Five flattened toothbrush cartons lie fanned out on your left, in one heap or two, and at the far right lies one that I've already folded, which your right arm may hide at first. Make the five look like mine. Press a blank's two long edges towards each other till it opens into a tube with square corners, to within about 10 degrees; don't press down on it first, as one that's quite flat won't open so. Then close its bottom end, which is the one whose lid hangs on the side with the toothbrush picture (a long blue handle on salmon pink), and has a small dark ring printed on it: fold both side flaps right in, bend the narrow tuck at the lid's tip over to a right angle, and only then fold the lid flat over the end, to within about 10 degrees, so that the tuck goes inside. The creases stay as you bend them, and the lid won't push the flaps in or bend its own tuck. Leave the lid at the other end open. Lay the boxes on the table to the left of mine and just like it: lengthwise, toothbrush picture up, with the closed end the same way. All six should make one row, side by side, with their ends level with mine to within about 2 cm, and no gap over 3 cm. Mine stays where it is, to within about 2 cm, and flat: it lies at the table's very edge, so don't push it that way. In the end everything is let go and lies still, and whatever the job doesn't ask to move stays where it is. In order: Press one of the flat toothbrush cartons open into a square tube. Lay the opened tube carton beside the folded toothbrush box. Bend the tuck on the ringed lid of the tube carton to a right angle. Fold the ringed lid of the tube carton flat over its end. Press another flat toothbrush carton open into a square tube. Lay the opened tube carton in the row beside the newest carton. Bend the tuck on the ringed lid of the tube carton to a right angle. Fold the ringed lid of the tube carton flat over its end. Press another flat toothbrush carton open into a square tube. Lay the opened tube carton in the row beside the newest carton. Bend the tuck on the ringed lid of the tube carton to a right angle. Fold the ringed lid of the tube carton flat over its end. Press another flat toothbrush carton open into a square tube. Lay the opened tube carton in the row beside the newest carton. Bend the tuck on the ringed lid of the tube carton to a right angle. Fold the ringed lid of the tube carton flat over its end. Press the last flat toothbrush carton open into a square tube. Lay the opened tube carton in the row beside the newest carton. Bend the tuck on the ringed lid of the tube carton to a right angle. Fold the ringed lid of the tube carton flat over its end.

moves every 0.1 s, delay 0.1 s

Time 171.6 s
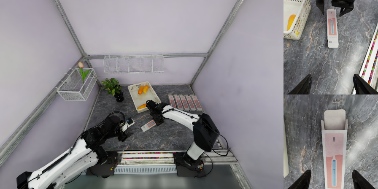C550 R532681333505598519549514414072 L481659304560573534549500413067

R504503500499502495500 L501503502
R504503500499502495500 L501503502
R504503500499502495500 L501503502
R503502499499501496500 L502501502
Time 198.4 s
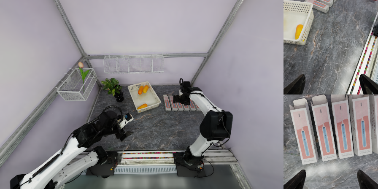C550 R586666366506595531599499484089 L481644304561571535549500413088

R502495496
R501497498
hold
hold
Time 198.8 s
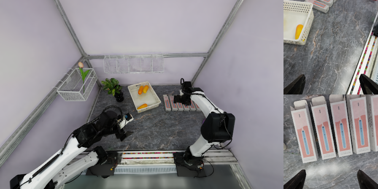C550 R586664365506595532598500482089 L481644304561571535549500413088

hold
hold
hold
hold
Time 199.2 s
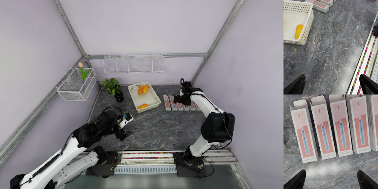C550 R586665365506595532598500482089 L481644304561571535549500413088

hold
hold
hold
hold
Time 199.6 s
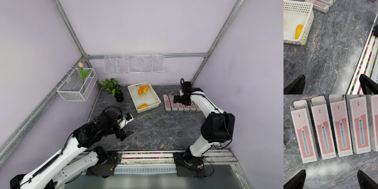C550 R586665365506595532598500482089 L481644304561571535549500413088

hold
hold
hold
hold
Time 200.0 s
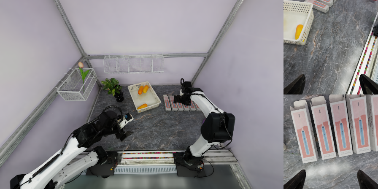C550 R586665365506595532598500482089 L481644304561571535549500413088

done
